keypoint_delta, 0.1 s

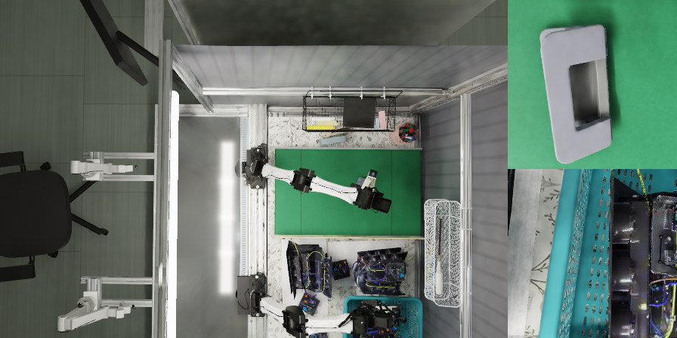R 496 1794 -557, 50 86 -9, 11 -17 -98, 32. L 457 1812 -59, 26 96 10, 92 -21 -33, 91. Camera 1993, -2 100 3, 100 2 0

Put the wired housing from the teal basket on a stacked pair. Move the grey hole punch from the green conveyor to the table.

R507509497493505485492502494 L503510497483511509477496497
